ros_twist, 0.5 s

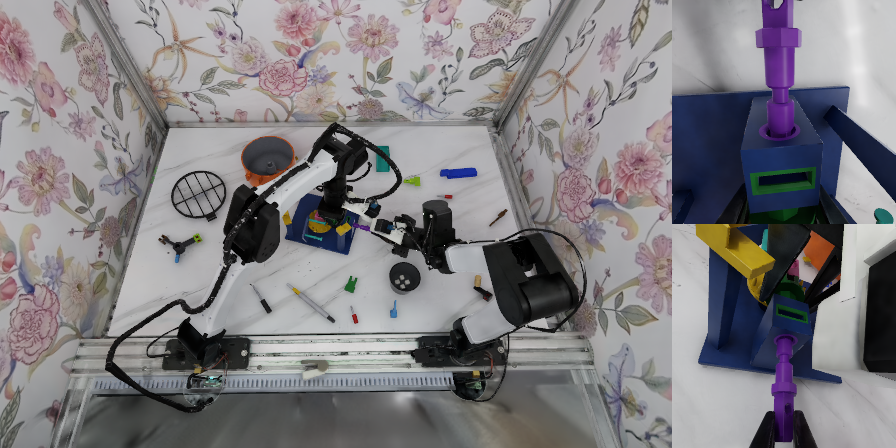R 298 -115 69, 45 77 -46, 88 -28 38, 11. L 335 -8 71, -13 -4 -99, -94 33 11, 38. Camera -159 4 903, 50 -1 -87, -1 -100 0

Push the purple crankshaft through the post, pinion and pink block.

right_twist: {linear: {x: 0.000, y: 0.001, z: 0.001}, angular: {x: 0.00, y: 0.00, z: 0.00}}
right_gripper: {position: 0.000}
left_twist: {linear: {x: -0.001, y: 0.000, z: 0.000}, angular: {x: 0.00, y: 0.00, z: 0.00}}
left_gripper: {position: 0.000}
